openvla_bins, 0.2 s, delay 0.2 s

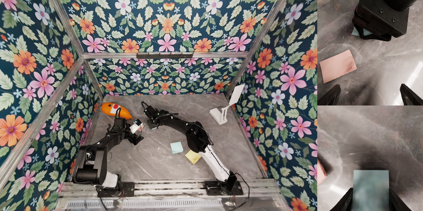R -42 142 1012, -19 29 94, 89 -34 28, 51. L -140 196 923, 53 13 84, 66 56 -50, 93. Camera 893, -1 -64 -77

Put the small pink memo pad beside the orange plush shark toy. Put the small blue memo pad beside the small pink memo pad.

128 128 128 127 129 128 195 128 128 128 128 128 129 255
